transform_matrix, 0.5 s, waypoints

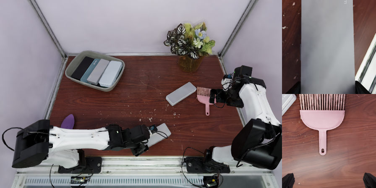R 278 -392 143, 25 -5 -97, -19 -98 0, 94. L 98 7 69, 22 -41 -88, -89 -46 -1, 69. Camera -111 10 846, 53 0 -85, 0 -100 0
right matrix: 0.950 -0.190 0.246 0.278 -0.184 -0.982 -0.048 -0.392 0.250 0.000 -0.968 0.143; gripper: 0.094
left matrix: 0.404 -0.888 0.220 0.098 -0.787 -0.460 -0.411 0.007 0.466 -0.007 -0.885 0.069; gripper: 0.069

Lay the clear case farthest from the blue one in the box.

right matrix: 0.950 -0.192 0.245 0.278 -0.186 -0.981 -0.049 -0.392 0.250 0.001 -0.968 0.143; gripper: 0.095
left matrix: 0.590 -0.760 0.274 0.249 -0.658 -0.648 -0.382 0.137 0.468 0.045 -0.883 0.103; gripper: 0.049
